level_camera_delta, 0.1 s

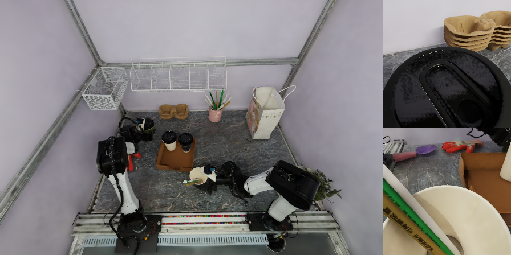R 29 794 305, -93 34 17, 18 0 98, 88. L -302 798 643, 31 35 88, 94 0 -33, 92. Camera 866, -1 77 63, 100 2 0

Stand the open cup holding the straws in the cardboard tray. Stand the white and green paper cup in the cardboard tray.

R502503498499500499500 L500498500501500500501
